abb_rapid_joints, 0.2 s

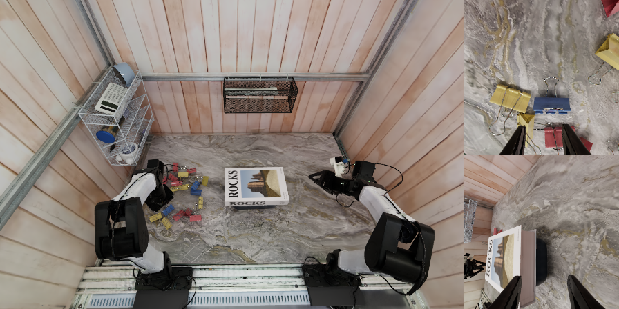R joints -21 79 45 -23 -49 11, 334 -296 151, 61 58 -54, 0 -69 -73, 47. L joints 8 90 56 -52 -5 -39, 268 356 65, 5 10 -99, 73 -68 -3, 36. Camera -122 61 883, 63 -1 -78, -2 -100 0
T_ROB_R: MoveAbsJ [-20.8,78.7,45.5,-23.2,-49.0,10.7], vmax, fine, tool0;
T_ROB_R: g_MoveTo 47.0;
T_ROB_L: MoveAbsJ [7.8,90.0,56.0,-52.3,-5.1,-39.2], vmax, fine, tool0;
T_ROB_L: g_MoveTo 36.0;

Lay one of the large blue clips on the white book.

T_ROB_R: g_MoveTo 47.4;
T_ROB_L: MoveAbsJ [8.0,92.3,51.4,-43.0,-4.3,-39.1], vmax, fine, tool0;
T_ROB_L: g_MoveTo 35.8;
